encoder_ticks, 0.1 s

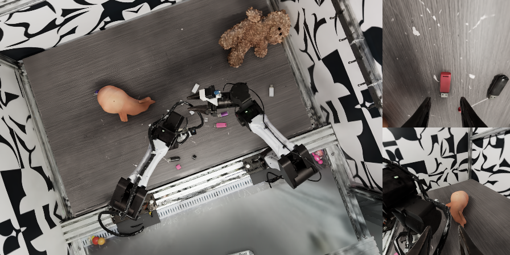R joints 14 79 42 27 -59 1, 309 -73 253, 27 96 -9, 95 -28 -15, 34. L joints -47 108 75 -55 -1 49, 227 57 44, 0 2 -100, -100 10 1, 40. Camera 172 -28 1389, 5 -1 -100, -34 -94 0
2209,2946,2530,2360,1377,2059,34,1517,3274,2897,1417,2038,2603,40

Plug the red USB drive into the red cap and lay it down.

2209,2946,2530,2360,1377,2059,34,1515,3274,2898,1418,2038,2610,41
